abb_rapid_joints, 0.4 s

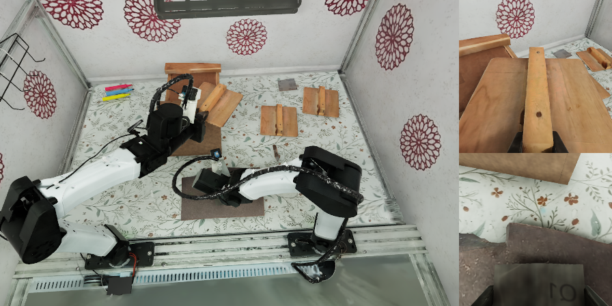R joints 67 99 50 -17 30 49, 219 -5 41, 62 15 -77, 21 -98 -2, 64. L joints -43 78 53 4 -13 -6, 337 33 249, 81 -47 -34, -50 -87 1, 19. Camera -186 -29 861, 53 -2 -85, -6 -100 -2
T_ROB_R: MoveAbsJ [66.7,99.2,50.5,-17.4,29.8,49.3], vmax, fine, tool0;
T_ROB_R: g_MoveTo 63.7;
T_ROB_L: MoveAbsJ [-43.1,78.0,52.7,4.2,-12.8,-5.7], vmax, fine, tool0;
T_ROB_L: g_MoveTo 19.3;

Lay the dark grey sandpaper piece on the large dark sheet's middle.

T_ROB_R: MoveAbsJ [67.0,100.5,50.4,-16.5,31.1,48.2], vmax, fine, tool0;
T_ROB_R: g_MoveTo 53.5;
T_ROB_L: MoveAbsJ [-43.2,78.3,52.3,-0.3,-11.9,-5.2], vmax, fine, tool0;
T_ROB_L: g_MoveTo 0.0;
